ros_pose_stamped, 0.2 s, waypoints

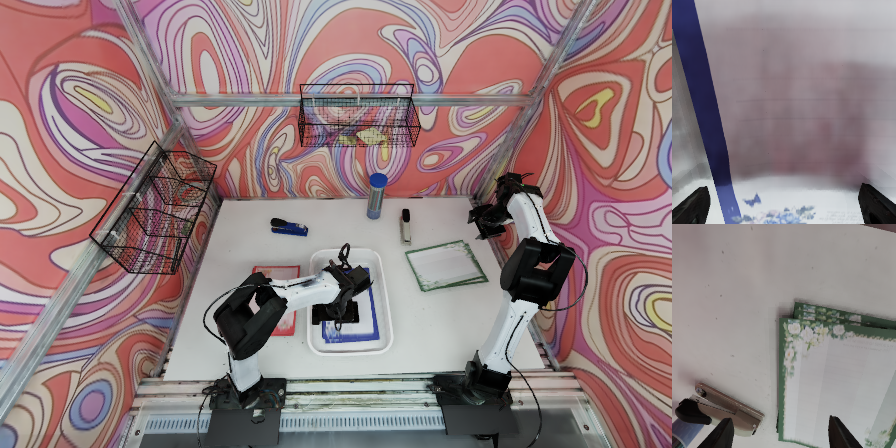R 457 -417 137, 28 8 -96, -93 -24 -30, 59. L 194 68 24, 1 4 -100, 3 -100 -4, 91. Camera -123 64 882, 64 0 -77, -1 -100 0
right_pose: {position: {x: 0.4569, y: -0.4171, z: 0.1371}, orientation: {x: -0.782, y: 0.606, z: -0.088, w: 0.121}}
right_gripper: {position: 0.0589}
left_pose: {position: {x: 0.1940, y: 0.0677, z: 0.0240}, orientation: {x: -1.000, y: -0.014, z: -0.005, w: 0.019}}
left_gripper: {position: 0.0909}

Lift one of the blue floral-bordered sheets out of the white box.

right_pose: {position: {x: 0.4505, y: -0.4050, z: 0.1435}, orientation: {x: -0.784, y: 0.601, z: -0.094, w: 0.123}}
left_pose: {position: {x: 0.1896, y: 0.0709, z: 0.0190}, orientation: {x: -0.999, y: -0.010, z: 0.001, w: 0.035}}
left_gripper: {position: 0.0858}
